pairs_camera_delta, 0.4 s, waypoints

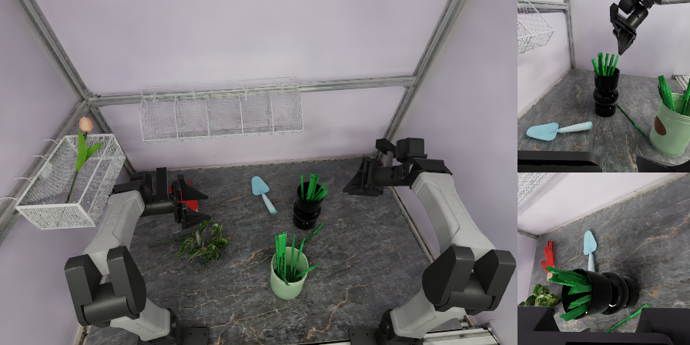R 284 60 778, -59 6 81, 78 32 54, 25. L -162 107 754, 95 -9 29, 27 71 -65, 74. Camera 858, -2 -66 -75

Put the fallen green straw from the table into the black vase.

R: position x=+10 y=+10 z=+35 rotation rx=-18.4 ry=+6.6 rz=+14.7 grip=-2 | L: position x=+0 y=+0 z=+0 grip=-1
